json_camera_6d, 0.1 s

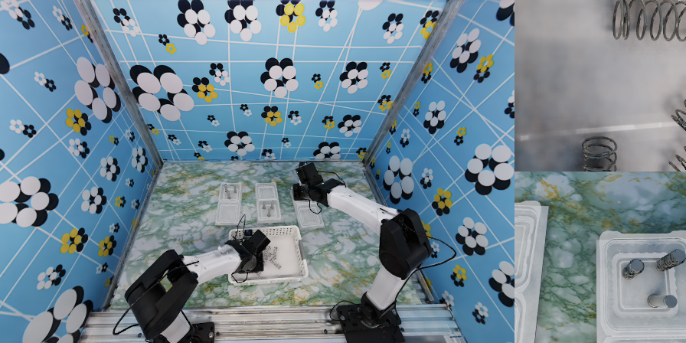R 184 83 908, -7 7 100, 99 -7 7, 25. L -16 360 827, 16 48 86, 99 -12 -11, 15. Camera 878, 1 -66 -75
{"right": {"position": [0.184, 0.083, 0.908], "rotation": [-0.080, -0.995, 0.066, 0.994, -0.075, 0.074], "gripper": 0.025}, "left": {"position": [-0.016, 0.360, 0.827], "rotation": [-0.048, -0.867, 0.496, 0.986, -0.120, -0.114], "gripper": 0.015}}

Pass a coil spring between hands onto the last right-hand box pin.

{"right": {"position": [0.184, 0.083, 0.908], "rotation": [-0.080, -0.995, 0.066, 0.994, -0.075, 0.074], "gripper": 0.026}, "left": {"position": [-0.014, 0.355, 0.822], "rotation": [-0.050, -0.875, 0.481, 0.983, -0.129, -0.132], "gripper": 0.000}}
